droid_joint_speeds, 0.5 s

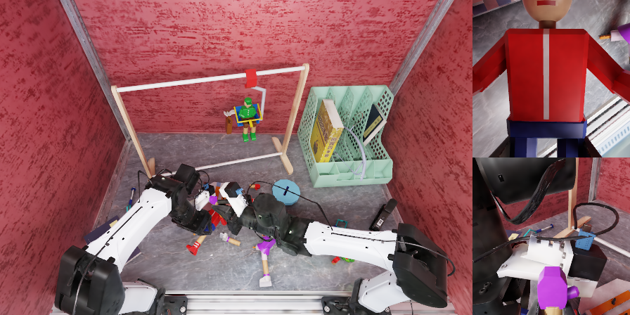R joints 61 88 52 21 0 5, 234 114 233, 47 84 -27, 86 -51 -7, 14. L joints -21 77 61 -68 21 6, 200 164 145, -4 -37 -93, -46 -82 35, 50. Camera -119 73 890, 63 -1 -77, 0 -100 2

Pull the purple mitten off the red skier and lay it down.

[0.00, 0.00, 0.00, -0.02, 0.00, 0.00, 1.00, 0.00, 0.00, 0.00, 0.00, 0.00, 0.00, 0.91]
